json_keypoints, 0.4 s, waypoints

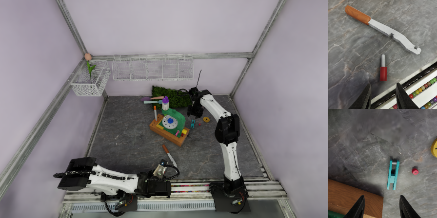R 454 -156 95, 10 7 -99, -26 -96 -9, 48. L 77 74 55, 52 -32 -79, -51 -86 1, 34. Camera -113 59 888, 63 -1 -78, -2 -100 0
{"right": {"points": [442.4, -163.7, 214.4, 462.8, -123.2, 98.3, 445.3, -188.4, 92.2]}, "left": {"points": [14.6, 112.3, 150.0, 63.4, 50.8, 55.4, 91.0, 97.1, 54.8]}}

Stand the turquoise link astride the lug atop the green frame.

{"right": {"points": [443.5, -169.9, 183.6, 450.7, -135.9, 63.9, 429.7, -200.7, 63.6]}, "left": {"points": [14.7, 113.7, 148.3, 64.1, 52.4, 53.9, 91.6, 98.7, 53.5]}}
